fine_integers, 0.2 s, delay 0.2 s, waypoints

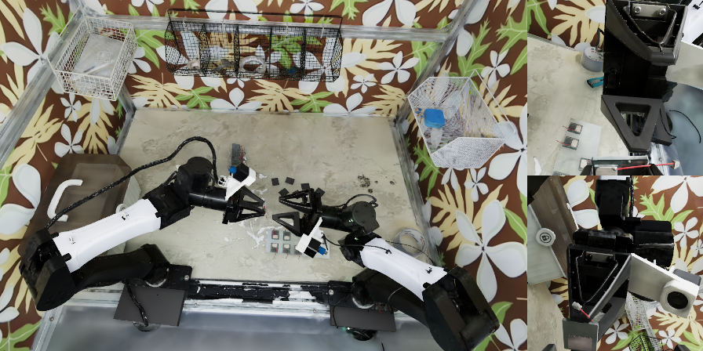R 136 -40 276, 0 99 17, 26 -16 95, 65. L 144 12 256, 0 -96 -27, -94 -9 33, 28. Camera -169 -16 926, 52 3 -85, 9 -100 2
13624,-3963,27594,-2519,-18921,-22390,6496,14400,1194,25570,15803,-11048,8382,2832

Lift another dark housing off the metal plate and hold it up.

13545,-4125,27304,-2515,-18950,-22321,6504,13826,1240,28757,14806,-11220,9363,1536
